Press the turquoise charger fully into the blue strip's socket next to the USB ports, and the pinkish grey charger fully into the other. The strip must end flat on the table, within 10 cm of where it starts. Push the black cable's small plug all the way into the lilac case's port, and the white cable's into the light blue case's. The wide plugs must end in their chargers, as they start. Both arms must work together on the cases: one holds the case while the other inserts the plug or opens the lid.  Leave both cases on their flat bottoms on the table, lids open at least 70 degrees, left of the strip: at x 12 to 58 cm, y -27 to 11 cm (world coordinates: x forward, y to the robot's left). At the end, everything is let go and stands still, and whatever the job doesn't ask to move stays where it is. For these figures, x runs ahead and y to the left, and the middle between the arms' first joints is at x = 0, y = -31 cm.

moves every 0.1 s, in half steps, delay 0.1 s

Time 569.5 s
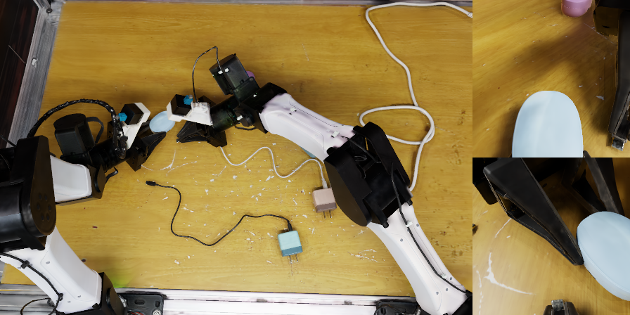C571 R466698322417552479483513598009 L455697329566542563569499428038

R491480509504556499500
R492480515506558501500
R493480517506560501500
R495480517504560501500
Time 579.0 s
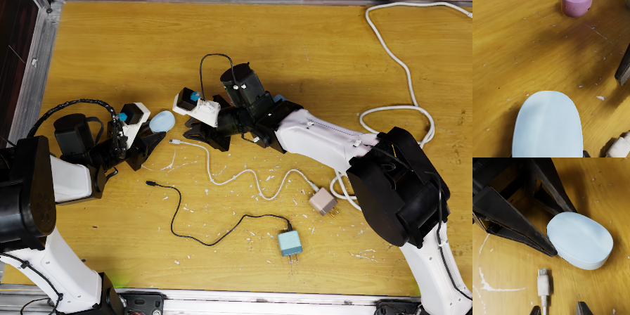C571 R471691324416555502509510599025 L454696329566542563569499428038

R502508477495466507500
R499506478495478507500
R492502487497486509500
R489500496500490510500
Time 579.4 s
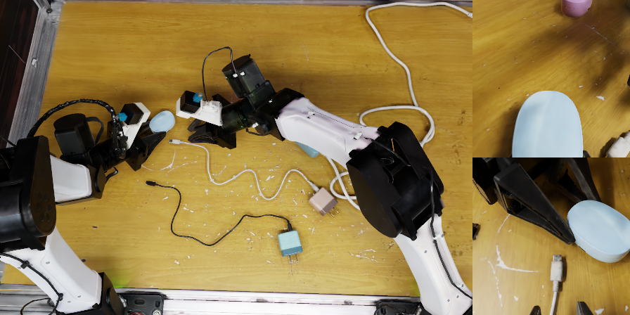C571 R473692322418556490496511599025 L454696329566542563569499428038

R486498500500492510500
R488496502500494510500
R490494504501496508500
R494490503503498506500
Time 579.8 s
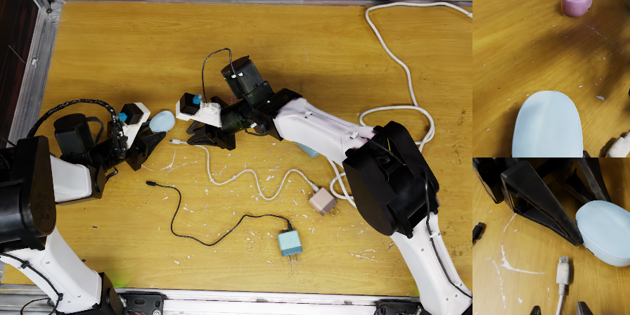C571 R472693321417554486492513599025 L454696329566542563569499428038

R497490507
R499496506
R499498504
hold
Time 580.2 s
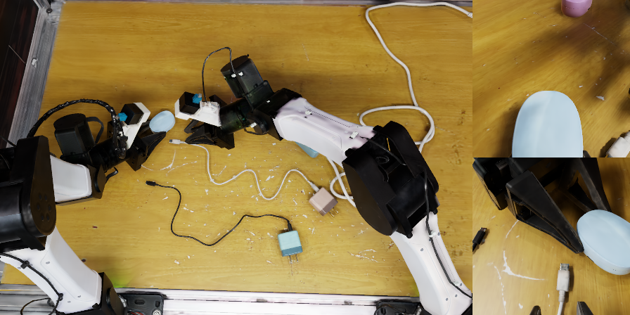C571 R471692321416552486491511599025 L454696329566542563569499428038

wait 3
R502502502
hold
hold
R490508500498512498500
R480514499498520498500
R478516500498522498500
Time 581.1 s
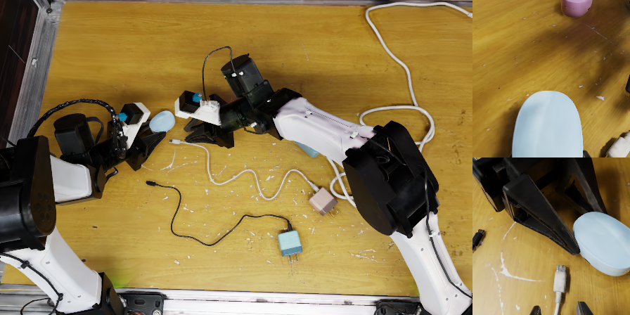C571 R471692322415551488493511599025 L454696329566542563569499428038

R477518496498522498500
R475512494500518498500
R477512494500518498500
R483512497500516498500
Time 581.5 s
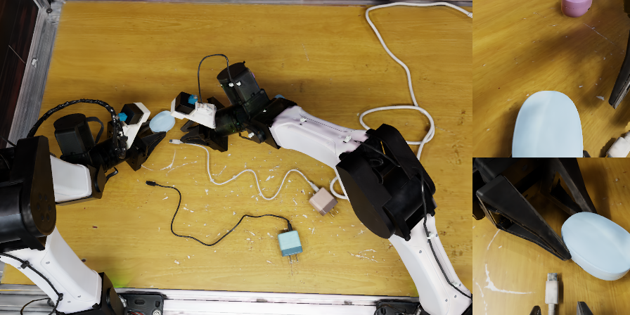C571 R468694323415552495502511599025 L454696329566542563569499428038

R487518496498512498500
R489520496498508498500
R489524494498506498500
R491524491
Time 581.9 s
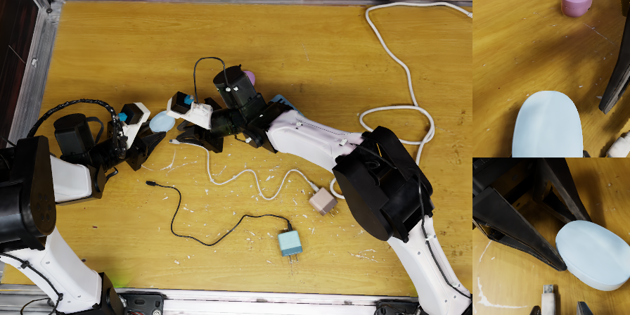C571 R466694324414551500506511599025 L454696329566542563569499428038

R492518491
R492510491
R493506493
R495508493
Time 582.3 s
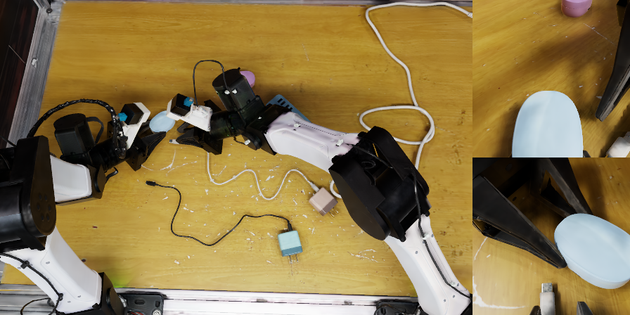C571 R466696323414552500507512599025 L454696329566542563569499428038

R495508493
R499508494
R503510495
R506510497
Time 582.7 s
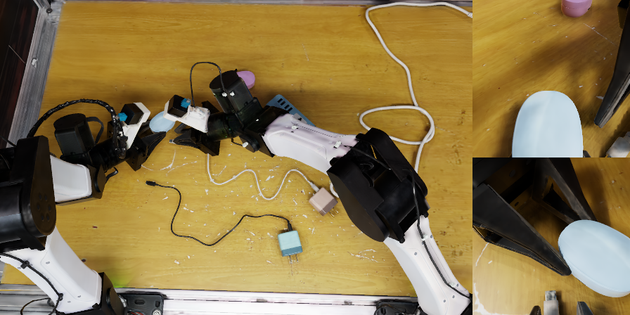C571 R464696323414552501507511599025 L454696329566542563569499428038

R504506497
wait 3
R501504496
R503508491
R503508491
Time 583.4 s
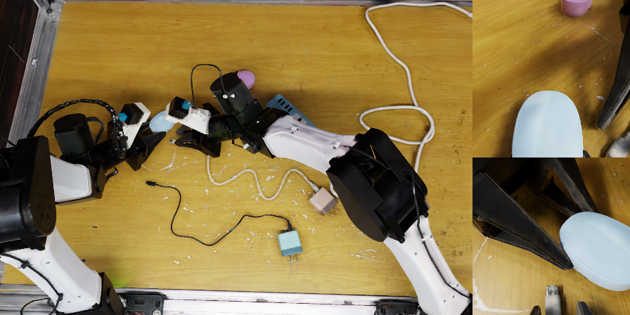C571 R465698322415552501508512599025 L454696329566542563569499428038

R501506494
R500500500
R500500500500500500500
hold
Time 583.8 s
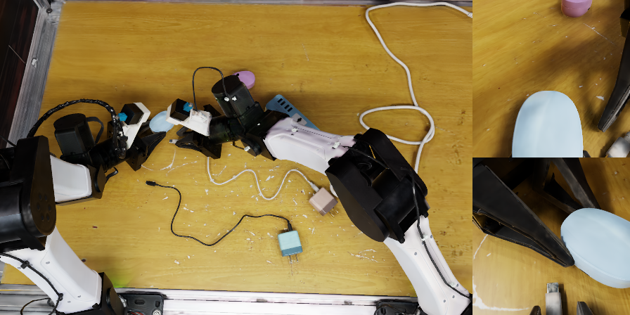C571 R465698322414551501508511599025 L454696329566542563569499428038

hold
R496500501500500498495
R494500501498500498495
R494500499
R494500499
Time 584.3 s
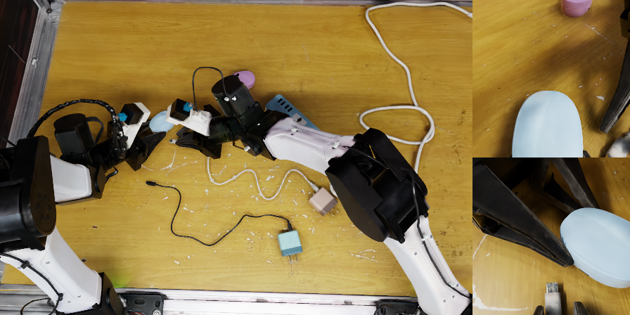C571 R465698322414552501508511599021 L454696329566542563569499428038

R494500499
R494500499
R496500499
hold
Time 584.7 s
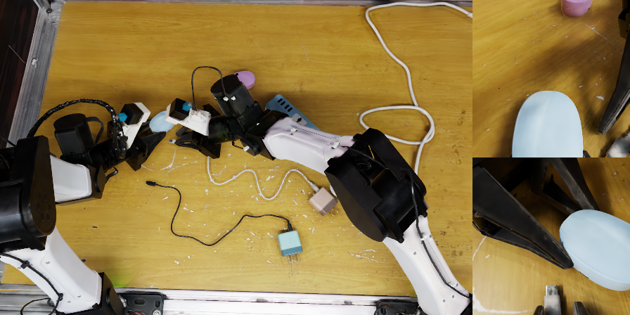C571 R465698322414552501508511599021 L454696329566542563569499428038

hold
R500500500500500498494
R500500500500500500494
R500500500500498500490
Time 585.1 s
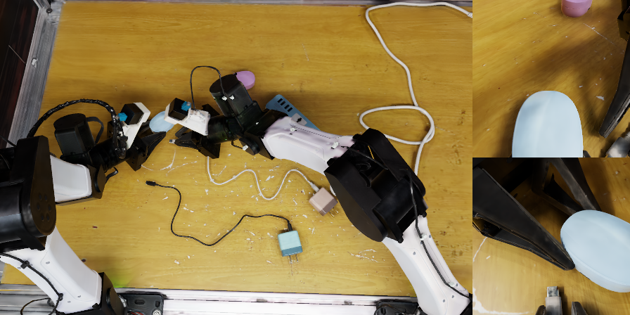C571 R464698322415552501508512599017 L454696329566542563569499428038

R500500500502498500491
R500500500502498500493
R500500500502500500495
R500500500502500500495
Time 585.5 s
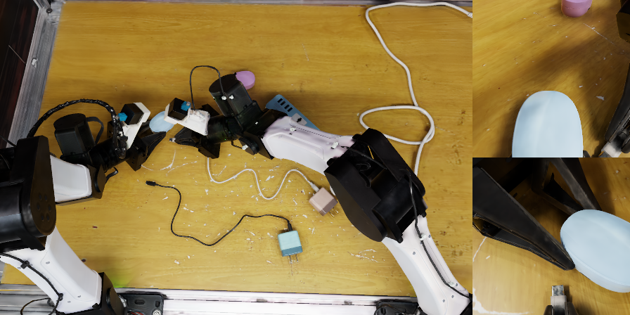C571 R464698322415552501508512599009 L454696329566542563569499428038

R500500500502500500495
R500488500502506500504
R502476500500514500500
R506476499500528500500
R510476498500542500500
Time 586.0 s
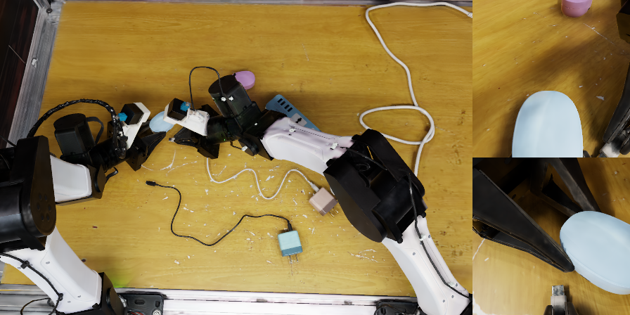C571 R464698322415552503510511599009 L454696329566542563569499428038

R514478500500552500500
R513478504500556500500
R513478508498558502500
R516478512498560502500
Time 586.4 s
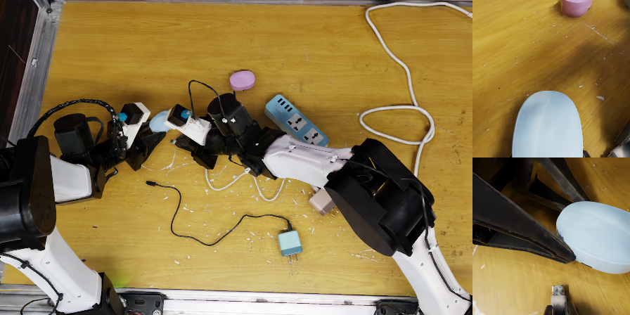C571 R465698320418554521531510595009 L454696329566542563569499428038

R520478511498562502500
R524478510498562502500
R526478510498562502500
R526478510498562502500
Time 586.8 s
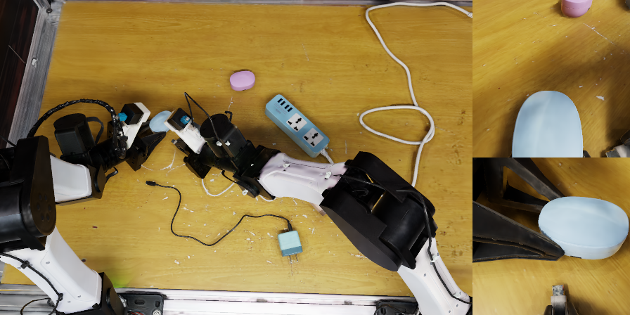C571 R465698320427554541554510584009 L454696329566542563569499428038

R523480515500554502500
R519482517500546502500
R513482520501532504500
R508484523501522504500
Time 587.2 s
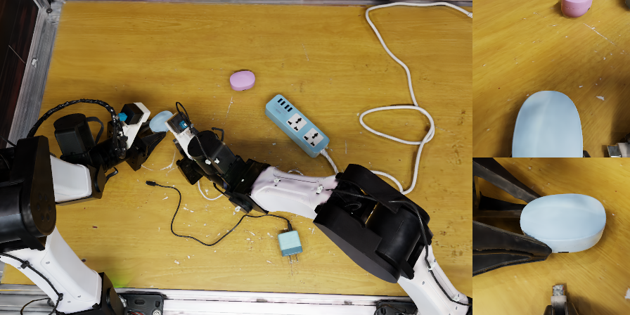C571 R466698320437555556570509570009 L454696329566542563569499428038

R502484526501516504500
R500484524501512504500
R499486520501508504500
R503486516501508504500
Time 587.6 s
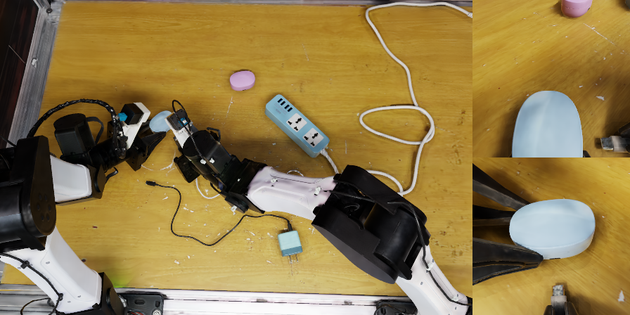C571 R466698321440555558574509567009 L454696329566542563569499428038

R502486514503506506500
R502486514503506506500
R503484516503506506500
R502486512503506506500
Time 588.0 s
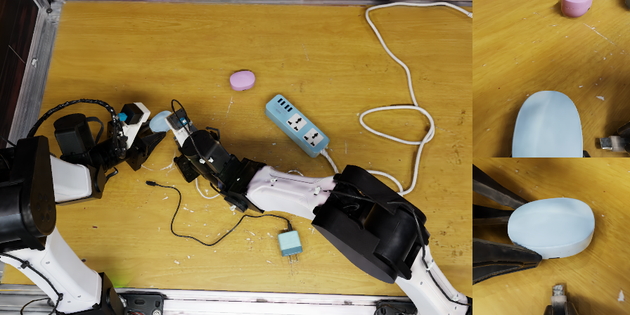C571 R466698321441556558574509566009 L454696329566542563569499428038

R500486510503504506500
R497486507503502506500
R497488505
R496490503
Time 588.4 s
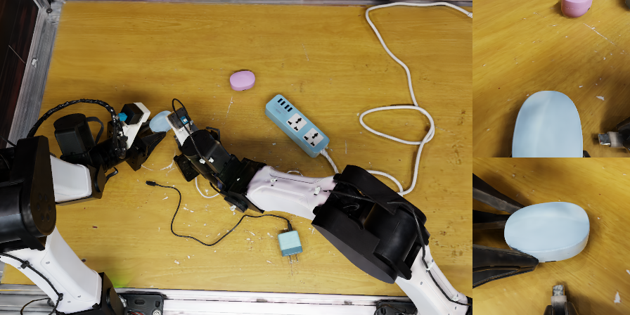C571 R466698322441555560575510565009 L454696329566542563569499428038

R498492502
R498494502
R500496502
hold
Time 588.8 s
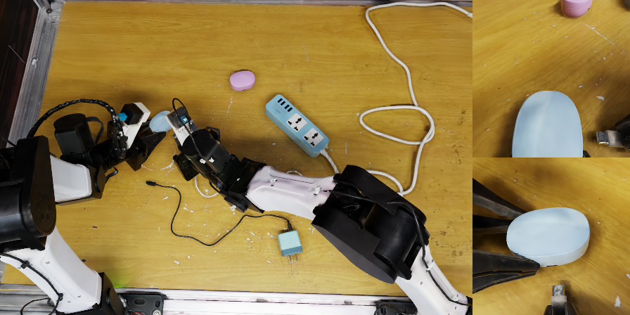C571 R465697322441554560575510565009 L454696329566542563569499428038

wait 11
R492496499500496500500
R488496500500494500500
R488498500500494500500
R493506497500494498500
R501516494497496494500
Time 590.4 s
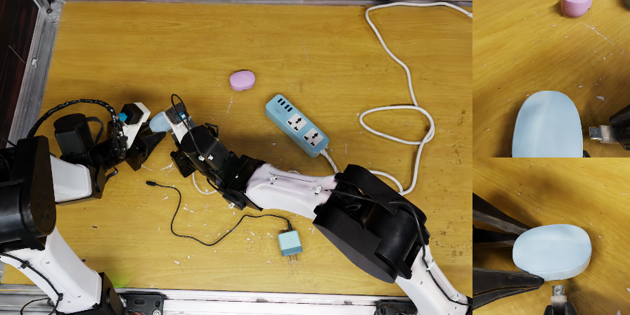C571 R464694323439552561575511565009 L454696329566542563569499428038

R503518493497496494500
R503518493497496494500
R503518493497496494500
R503518495497498494500
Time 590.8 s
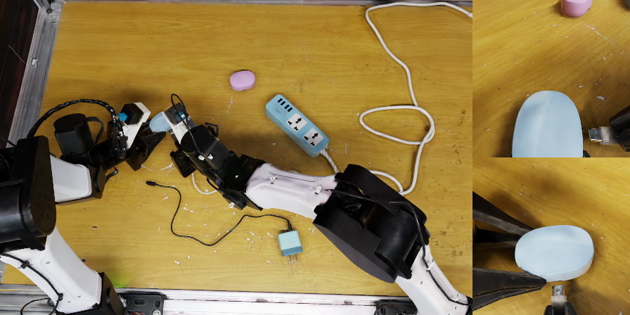C571 R464694323439552560574511566009 L454696329566542563569499428038

R503516495
R502514498
R502512498
R500510498
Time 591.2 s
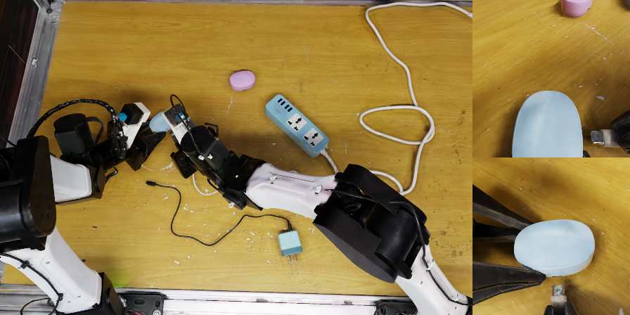C571 R464695323439553559574510567009 L454696329566542563569499428038

R500508500
R500504500
hold
hold
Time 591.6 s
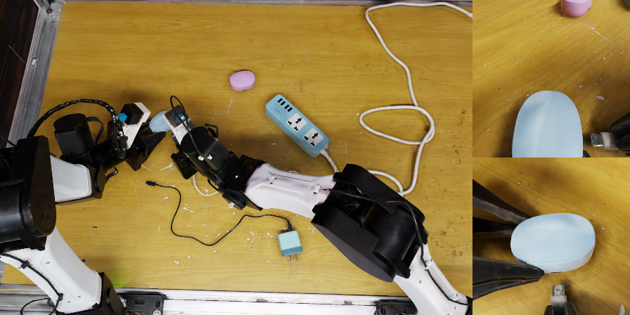C571 R464697323440554559574510567009 L454696329566542563569499428038

hold
R496498501
R492500501
R492500503
R494504503
R496506501
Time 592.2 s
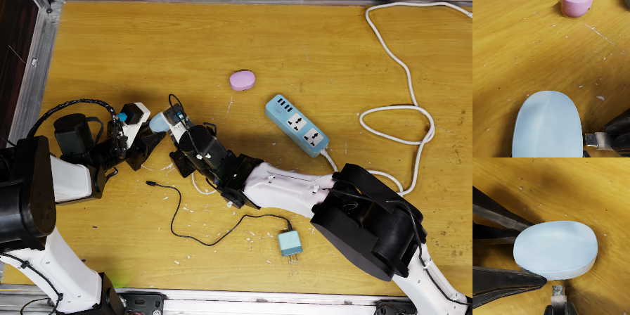C571 R463696323439553559574510567009 L454696329566542563569500428038

R496504503
R496500503 L502502498
R495498505500500502500 L503500495
R495494507 L505502495500502498500
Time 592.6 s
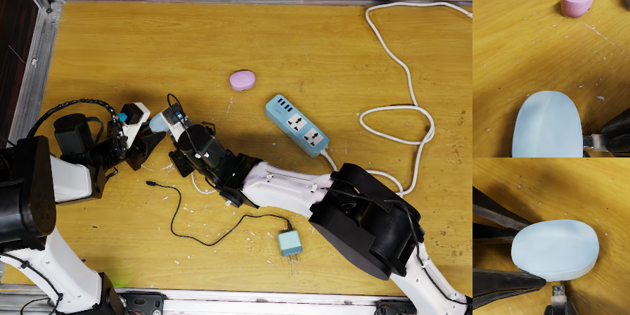C571 R463697324440554559574510567009 L454696329566542563569500428038

R495494507 L509502492
R495490507503500504500 L511502490497504496500
R495490507 L514504486495506497500
R493488509 L518506483495508495500
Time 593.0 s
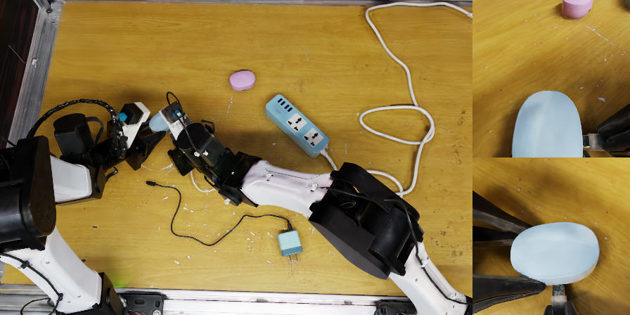C571 R463696324440554559574510566009 L454696330566541563569501428038

R494486511505502505500 L519506481495508495500
R500500500500500500500 L500500500500500500500
hold
hold
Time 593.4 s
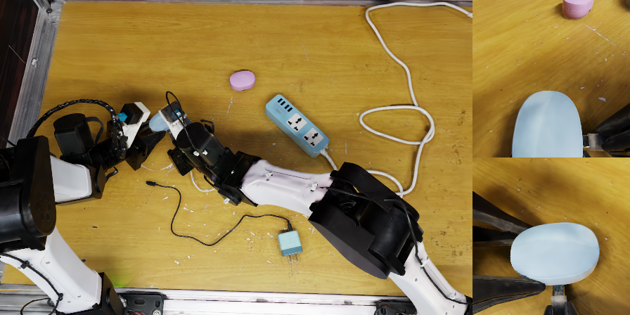C571 R462696325440554559574510566009 L454696330565541563569501428038

hold
R497490509503502504500 L515502490495506495500
R493478517505502507500 L527504477492512491500
R490468528508504509500 L537506468490518487500
R487460534510504511500 L546506460488522486500
R487458534510504513500 L548506458487522484500
R488454538512504514500 L555508451487526482500
R487450543513506516500 L562510444485528480500
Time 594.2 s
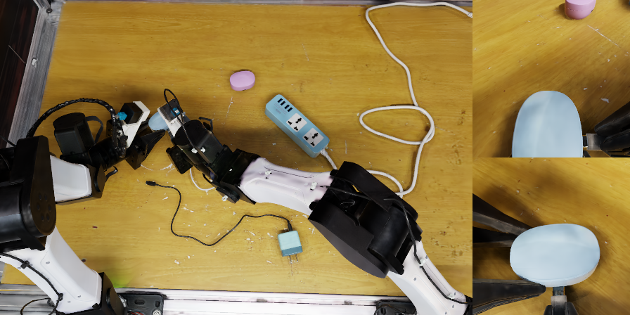C571 R462696325440555559574510566009 L454696330565541564570501428038

R487446547513506516500 L565512439484530478500
R487446547515506518500 L569514434482532477500
R489446542510506515500 L565514435482532477500
R488448540508506513500 L564516433480532477500
